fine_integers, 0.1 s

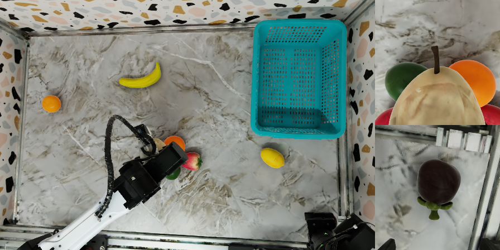R 125 -451 95, 0 -22 -98, -99 -12 3, 77. L 323 11 103, 26 12 -96, 38 -93 -1, 60. Camera 361 -167 854, 7 12 -99, 1 -99 -12
12524,-45075,9464,22218,-19652,2174,7654,32333,1145,10270,-29898,-5814,-4338,6005

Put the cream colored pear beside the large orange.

12535,-46976,10626,20907,-20430,2958,7692,32343,1153,10564,-29981,-5822,-4378,5002
